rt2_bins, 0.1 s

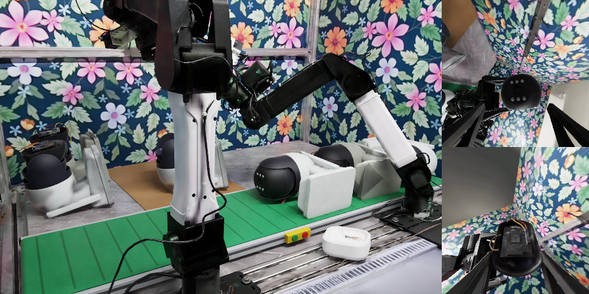R 421 94 406, 51 49 71, 85 -17 -49, 73. L 410 179 436, 60 -76 -26, 42 3 91, 96. Camera -436 544 411, 81 -51 -27, -53 -85 1

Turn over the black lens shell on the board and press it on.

0 128 128 128 128 128 128 78 130 125 128 124 131 128 1
